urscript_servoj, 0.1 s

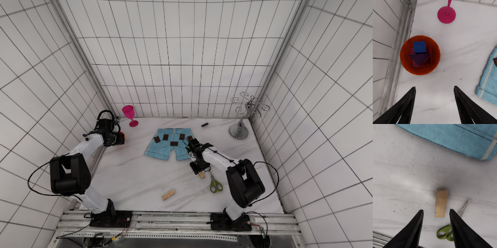R joints 31 94 61 -51 0 -2, 257 -147 51, 8 5 -100, 55 -84 0, 48. L joints 9 97 71 -34 -2 -2, 411 375 112, 48 10 -87, 20 -98 0, 68. Camera -124 -89 880, 67 2 -74, 2 -100 -1
servoj([0.5442, 1.6492, 1.0659, -0.8967, 0.0028, -0.0303]) # right
rq_move(123) # right
servoj([0.1584, 1.6926, 1.2362, -0.5975, -0.0332, -0.0331]) # left
rq_move(68) # left

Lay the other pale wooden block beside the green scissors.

servoj([0.6396, 1.6312, 1.0853, -0.9580, 0.0087, -0.1443]) # right
rq_move(120) # right
